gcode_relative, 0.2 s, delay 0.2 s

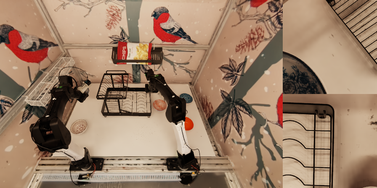R 511 -117 142, 41 2 -91, 2 -100 -1, 33. L 401 362 214, 58 -15 -80, -53 -82 -22, 6. Camera -139 -32 861, 65 -1 -76, 0 -100 1

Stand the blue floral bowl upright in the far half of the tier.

T1 G91 G1 X9.6 Y-12.0 Z-6.7 A-2.4 B-1.0 C0.2 S34.1
T2 G91 G1 X2.8 Y-14.3 Z22.8 A1.4 B-1.3 C-3.2 S0.0
